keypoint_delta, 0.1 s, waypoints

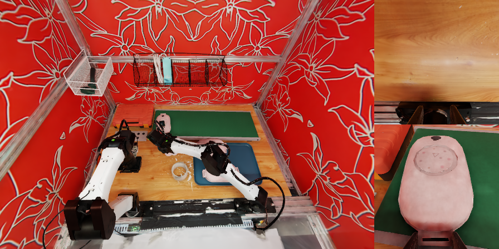R -133 805 562, -11 58 81, 99 1 13, 37. L -248 735 295, 1 100 0, 100 -1 4, 31. Camera 856, 2 78 63, 100 -2 0

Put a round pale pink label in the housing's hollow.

R500502501517494507492494502 L500500501495500499504500499
